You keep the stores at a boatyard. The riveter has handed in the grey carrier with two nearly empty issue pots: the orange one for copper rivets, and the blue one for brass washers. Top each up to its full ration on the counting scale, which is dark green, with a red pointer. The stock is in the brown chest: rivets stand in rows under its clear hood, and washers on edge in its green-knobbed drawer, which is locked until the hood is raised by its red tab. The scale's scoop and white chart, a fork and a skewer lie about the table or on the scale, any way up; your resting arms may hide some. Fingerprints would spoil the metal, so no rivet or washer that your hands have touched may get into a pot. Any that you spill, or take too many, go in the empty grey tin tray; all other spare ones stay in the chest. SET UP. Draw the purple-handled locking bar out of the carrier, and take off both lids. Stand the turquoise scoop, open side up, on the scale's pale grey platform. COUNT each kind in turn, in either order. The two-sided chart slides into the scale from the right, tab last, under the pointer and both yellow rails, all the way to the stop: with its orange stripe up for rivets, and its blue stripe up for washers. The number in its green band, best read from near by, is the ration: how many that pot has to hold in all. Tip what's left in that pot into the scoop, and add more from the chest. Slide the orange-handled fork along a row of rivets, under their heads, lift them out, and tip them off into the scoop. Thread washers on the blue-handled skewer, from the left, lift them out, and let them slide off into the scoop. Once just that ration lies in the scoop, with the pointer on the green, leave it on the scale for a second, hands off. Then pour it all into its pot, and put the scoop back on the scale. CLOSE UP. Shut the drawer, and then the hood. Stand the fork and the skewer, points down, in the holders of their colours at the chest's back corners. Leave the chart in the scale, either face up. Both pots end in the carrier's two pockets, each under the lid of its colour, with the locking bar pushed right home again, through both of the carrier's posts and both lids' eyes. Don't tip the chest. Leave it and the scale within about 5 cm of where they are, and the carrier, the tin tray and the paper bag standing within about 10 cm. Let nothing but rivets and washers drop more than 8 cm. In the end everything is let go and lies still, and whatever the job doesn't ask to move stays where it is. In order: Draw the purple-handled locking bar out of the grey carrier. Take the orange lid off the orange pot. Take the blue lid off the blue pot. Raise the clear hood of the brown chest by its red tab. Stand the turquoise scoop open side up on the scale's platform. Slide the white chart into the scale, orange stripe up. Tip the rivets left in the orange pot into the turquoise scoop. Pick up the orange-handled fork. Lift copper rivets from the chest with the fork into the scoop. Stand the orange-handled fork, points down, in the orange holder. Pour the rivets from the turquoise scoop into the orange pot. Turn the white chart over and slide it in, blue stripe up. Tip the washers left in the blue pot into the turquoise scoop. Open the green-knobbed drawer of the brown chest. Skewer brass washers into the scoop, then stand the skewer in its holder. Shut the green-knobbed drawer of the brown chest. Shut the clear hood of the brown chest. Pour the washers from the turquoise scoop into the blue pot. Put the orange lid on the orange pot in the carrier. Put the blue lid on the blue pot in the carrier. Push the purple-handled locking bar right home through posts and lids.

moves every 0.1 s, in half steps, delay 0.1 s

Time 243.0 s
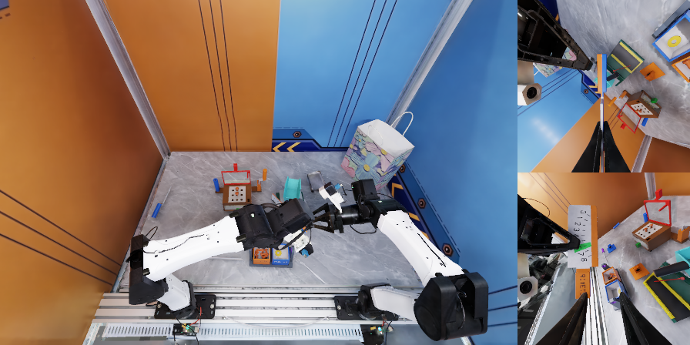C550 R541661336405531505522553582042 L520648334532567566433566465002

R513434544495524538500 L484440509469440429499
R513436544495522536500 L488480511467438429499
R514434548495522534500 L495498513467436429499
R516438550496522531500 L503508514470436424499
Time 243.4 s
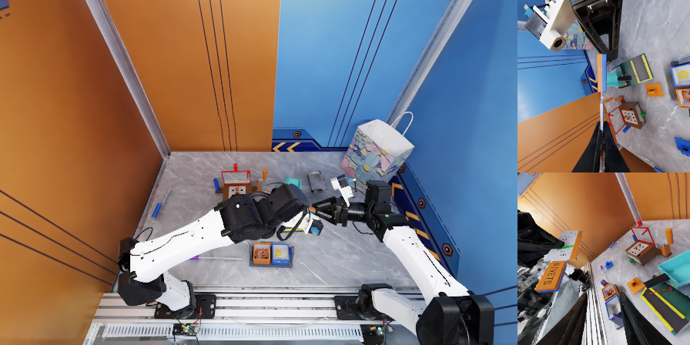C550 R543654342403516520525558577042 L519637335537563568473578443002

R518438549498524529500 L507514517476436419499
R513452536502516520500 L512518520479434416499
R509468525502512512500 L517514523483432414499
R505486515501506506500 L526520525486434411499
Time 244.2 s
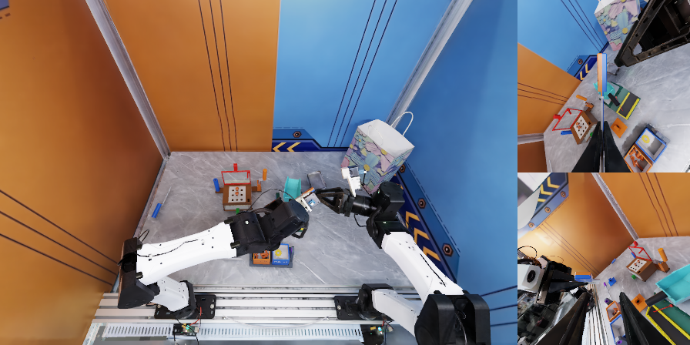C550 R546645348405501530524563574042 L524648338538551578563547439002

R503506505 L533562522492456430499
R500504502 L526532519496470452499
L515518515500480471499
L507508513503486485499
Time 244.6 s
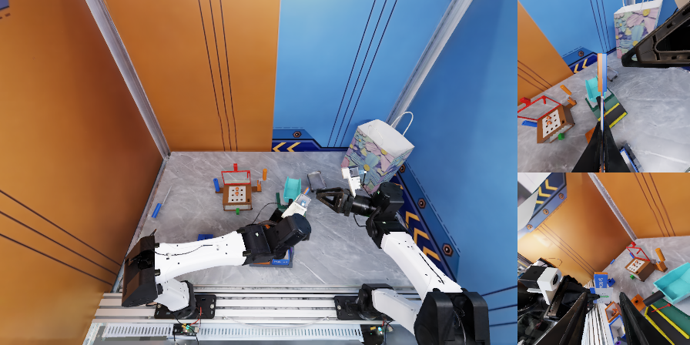C550 R546645349405501531525563573042 L529657339538544581584521450002

L502512510503490495499
L499520506502492502499
L499524506501494506499
L499524504501496506499
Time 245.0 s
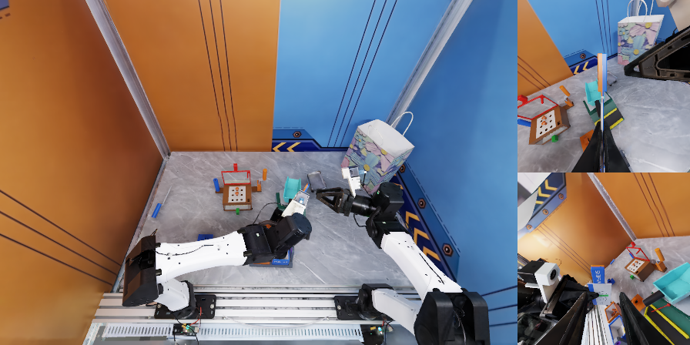C550 R546645349405501531525563573042 L529656340537541583587516453002

L498520502501498506499
L498510500
hold
hold
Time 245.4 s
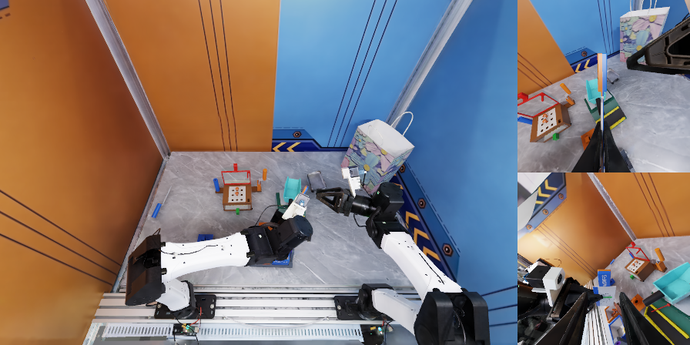C550 R546645349405501531525563573042 L529658341535541584587518454002

hold
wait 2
R473500506500498498500
R444502513
R426500519501498496500
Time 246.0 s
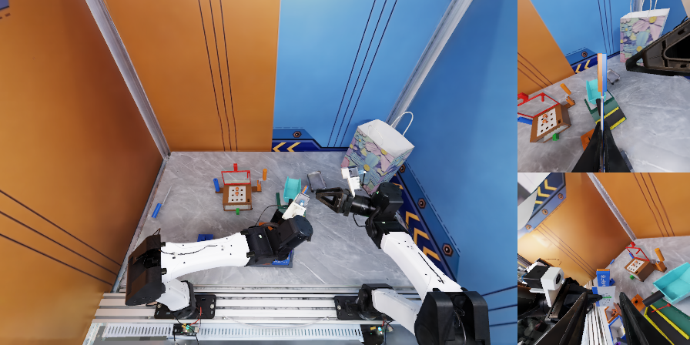C550 R544646349405502531525564573042 L529658341535541584587518454002

R430492528
R461478528508508498500
R484476522508508500500
R499476515508508500500
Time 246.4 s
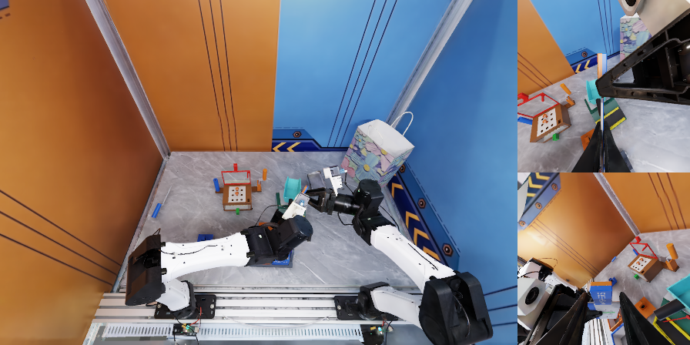C550 R534649351404505529525566571042 L529658341535541584587518454002

R500476510509504502500
R499476506509502502500
R497476505509500502500
R496478503506500501500
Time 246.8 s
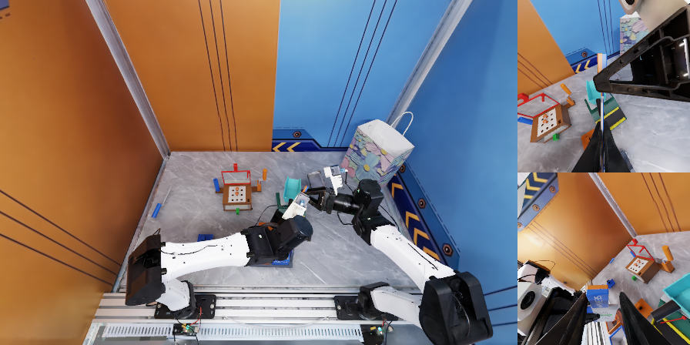C550 R534648352405505531527565571042 L529658341535541584587518454002

R498484502
R498494500502500500460
R500502498500500500460
R500502498500498500479
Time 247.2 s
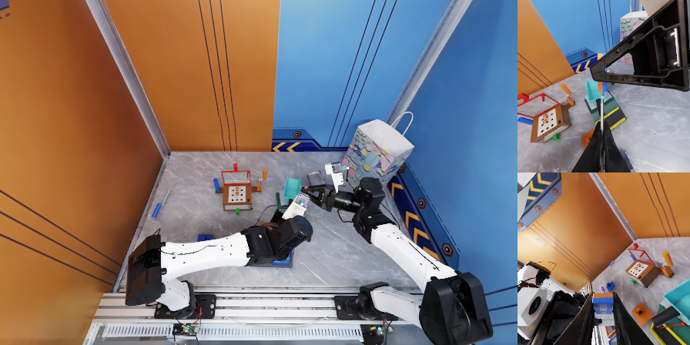C550 R534646353405503532527563573021 L529658341535541584587518454002

R499502496500498500480
R500502498500498500480
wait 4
L500500500500500500522
L500500500500500500522
L500500500500500500516
hold
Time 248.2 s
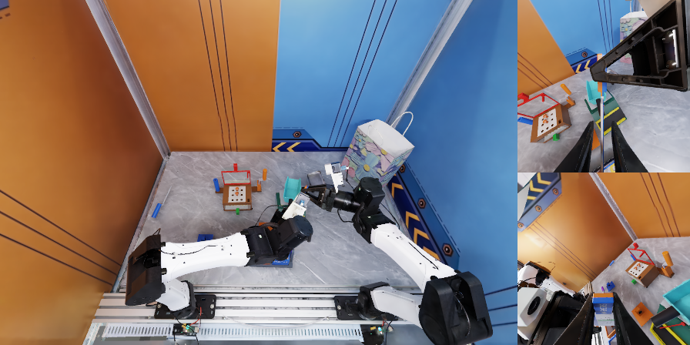C550 R534646353405503532527563573021 L529658341535541584587518454023

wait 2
L492492481
L482482463
L474474454
L463464458500494500500
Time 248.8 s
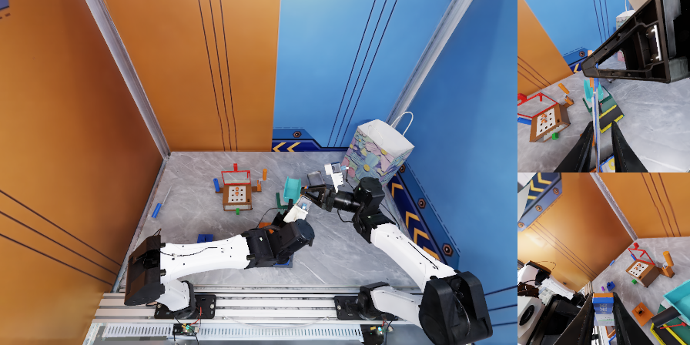C550 R534646353405503531526563573021 L530658337537542583585520452023

R519516514487512498490 L453462481497488507500
R540532529477522498490 L449462502496484513500
R569562547454536497490 L436454525493480528500
R591588559436548497490 L422452538490476543500
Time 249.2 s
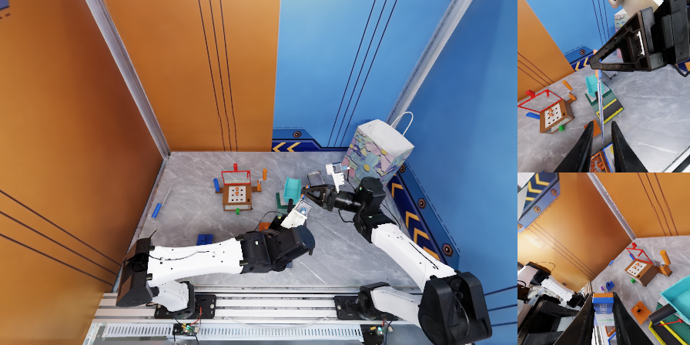C550 R537647355406505534529565570021 L526654332535545582585523452023

R603606565422554497490 L410496539477482560500
R607618564416556499490 L404550528464490573500
R612622551411558502490 L409566514455488538500
R617612534411560504490 L428546506453484497500
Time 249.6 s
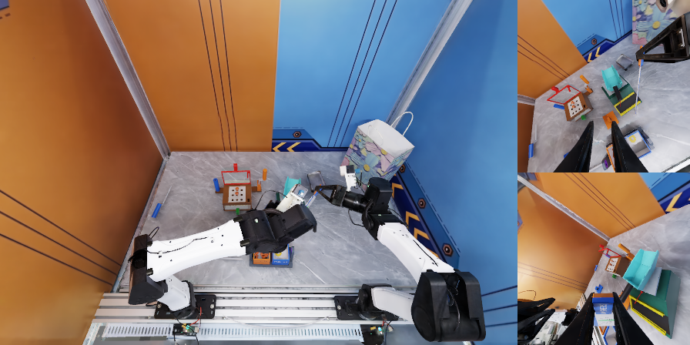C550 R553661365419521555545582535021 L517651339517558579582536456023

R621588502418564508490 L470554512460474465500
R622574479421564512490 L504576522469464449500
R607562444425566523490 L524616520475468456500
R589548417431568532490 L537640519480474463500
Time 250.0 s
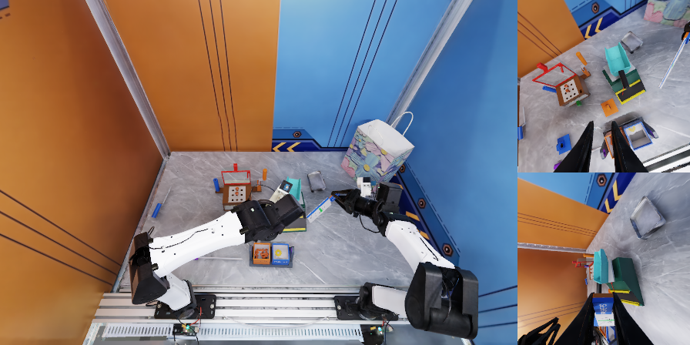C550 R573676367438543566545588486021 L511662342513572569590521461023

R566566423431568534490 L541640522483480469500
R555596440426566535490 L542628524488482470500
R554638473420562528490 L538590525492484471500
R559662490420558518490 L531564522495486475500
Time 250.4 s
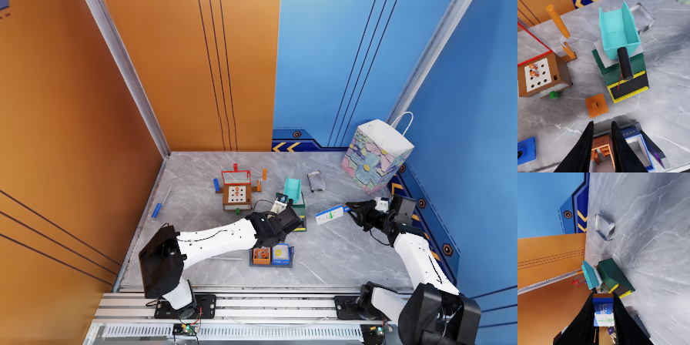C550 R585684358454555570523583449021 L515687343513577562594510468023

R558660505431548504490 L522528518498488480500
R554644516447538490490 L513510514501490485500
R527590513473528485490 L504502509500492490500
R500544510490520482490 L500504508499494494500
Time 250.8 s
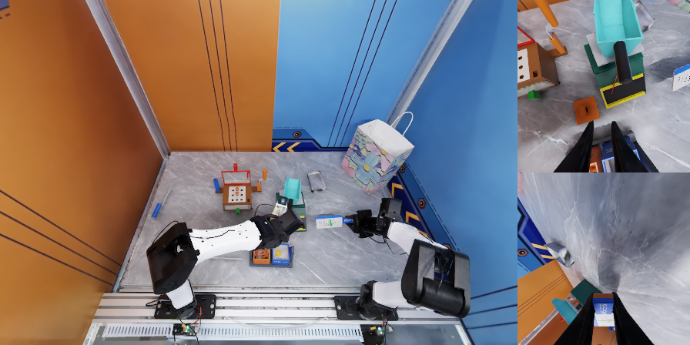C550 R592709358465577553506559419021 L518692345517577562596502471023

R491508508502512487490 L495506505499494496500
R498500502501510494490 L493506506
R508498500501510496490 L493506504
R507498496500508498490 L495504503
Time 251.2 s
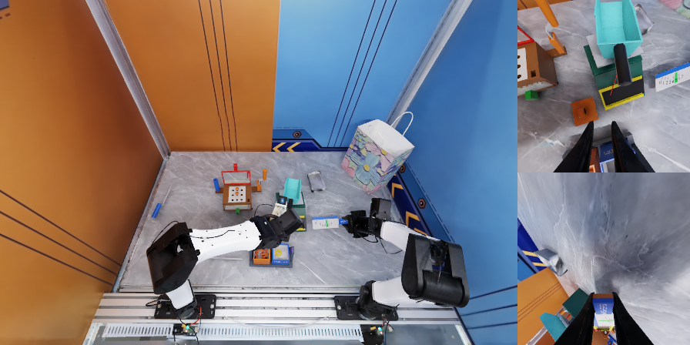C550 R591712360472580554507557418021 L519692345518576562596500472023

R505500495498506498490 L496502503
R505500493
R500500492
R500502492
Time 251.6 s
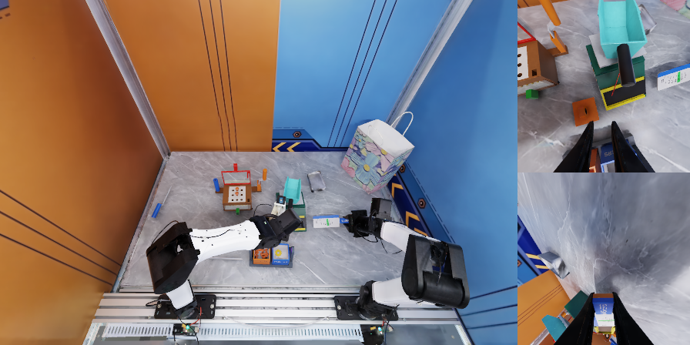C550 R592712360474580555505558419021 L518692346518576562596500473023

R498504492
R499506494
R499504494
R499504496
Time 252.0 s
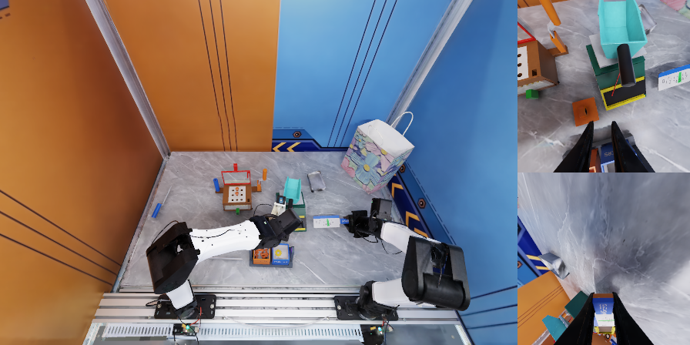C550 R592712359475580554504557418021 L518693346518576562596500473023

hold
hold
R490502502
R480502502
R474502503
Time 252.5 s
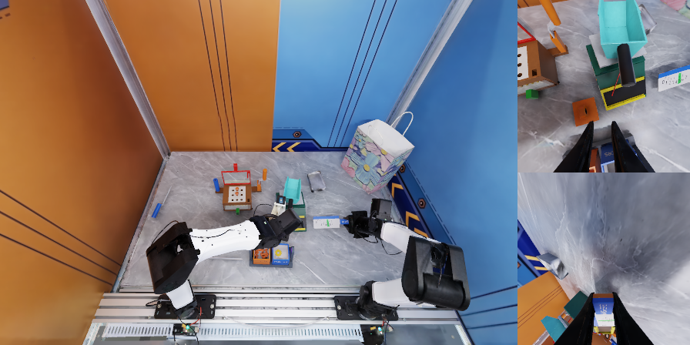C550 R591712359475581554504556417021 L518693346518576562596500473023

R470502504
R484496509
R494494511506502501490
R500490512508502500490
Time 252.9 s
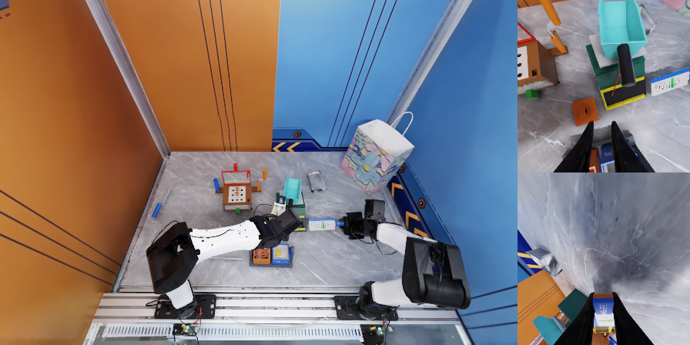C550 R587714358473582551505554416021 L518693346518576562596500473023

R500492512508502498490
R502492510506502499490
R500490512506500499490
R500490510
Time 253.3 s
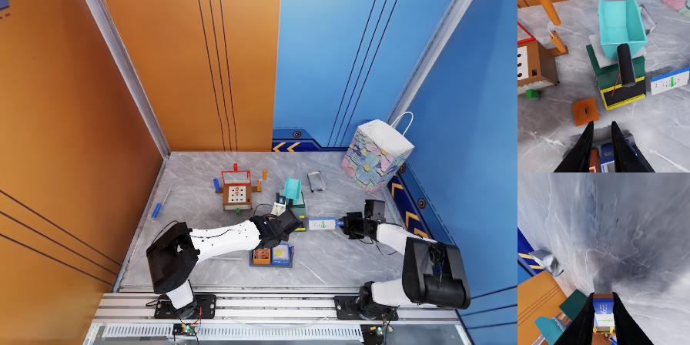C550 R587714358474581552504555417021 L518693346518576562596500473023

R500492508
R499494506
R499496504
R499496504
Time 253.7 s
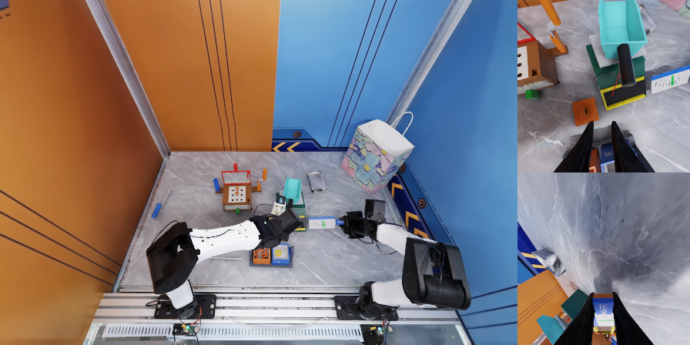C550 R587713359474580554504556418021 L518693346518576562596500473023

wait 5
R492498502
R484500499
R478502500
R478504502
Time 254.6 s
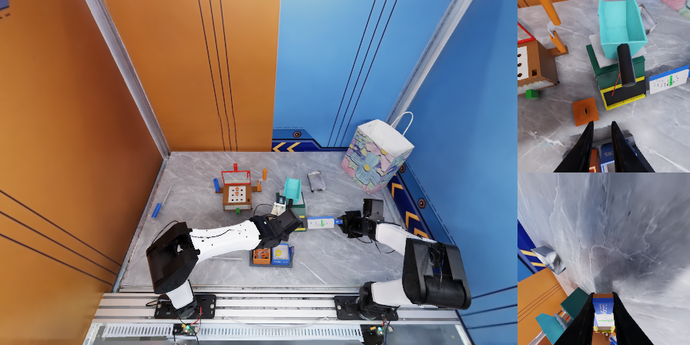C550 R585713359473580554506557418021 L518693346518576562596500473023

R488506500
R498506498
R504508497
R505508497
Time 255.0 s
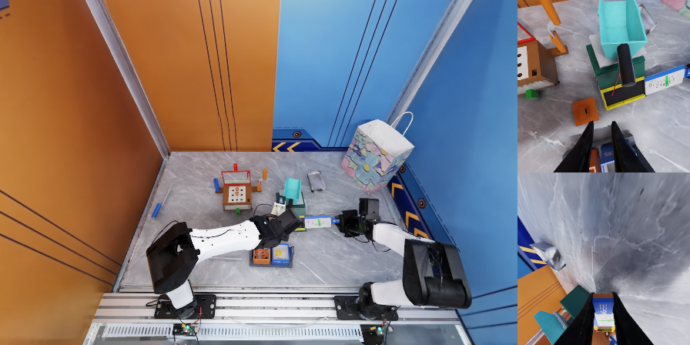C550 R582712360473580554506558418021 L518693346518576562596500473023

R505508497
R503508495
R503510493
R503510493
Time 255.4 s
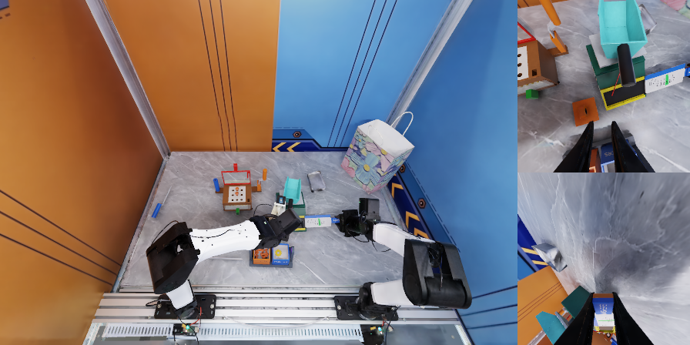C550 R583712361474579555505558419021 L518693346518576562596500473023

R500510492
R501508494
R501506496
R502504498
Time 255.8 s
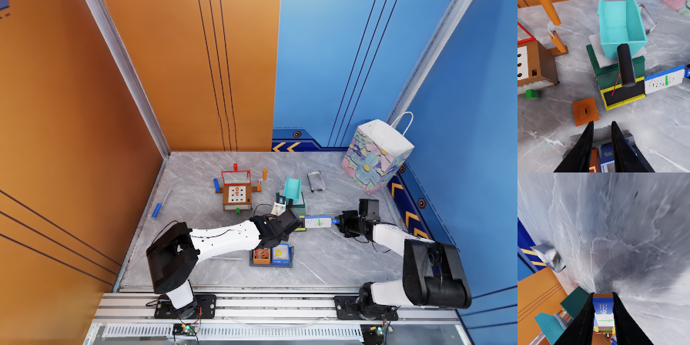C550 R583713360474580554505557418021 L518693346518576562596500473023

R500504498
R500504498
R500504498
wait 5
R496500501
R494500501
R494500501
R494500501500500498490
R492500502
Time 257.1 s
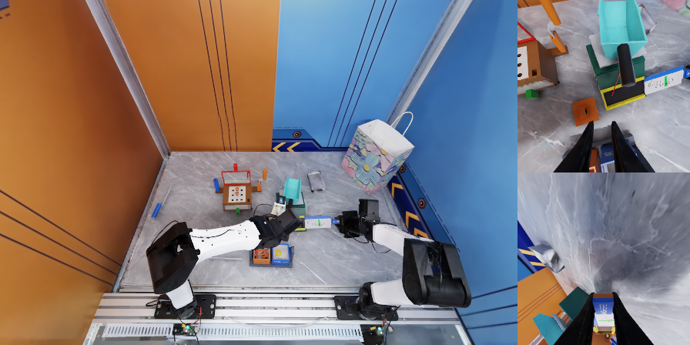C550 R583713360474580554505557418021 L518693346518576562596500473023

R492500502
R492500502
R492500502
R492498502
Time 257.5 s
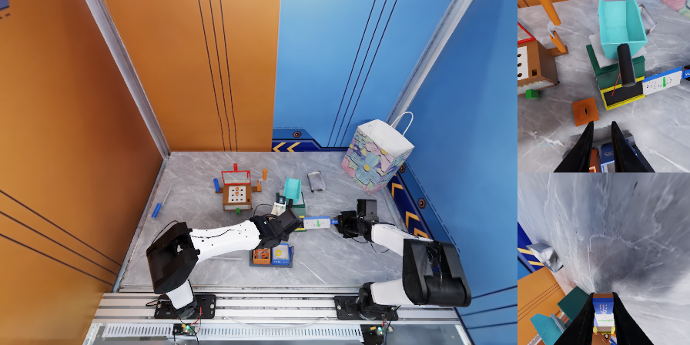C550 R582714360474580554506557418021 L518693346518576562596500473023

R492498502
R488500500
R484500501
R482500502500500502490
